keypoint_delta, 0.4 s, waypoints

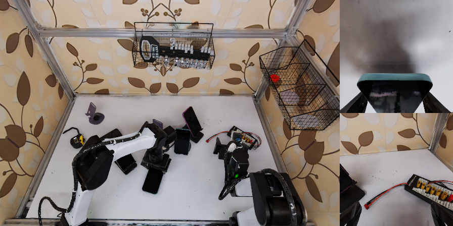R 268 782 474, 9 23 97, 99 5 -11, 93. L -63 848 367, -2 99 -15, 96 -3 -29, 71. Camera 883, 0 77 63, 100 0 0

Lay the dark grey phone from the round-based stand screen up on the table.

R500500500 L493521488472500490497493481
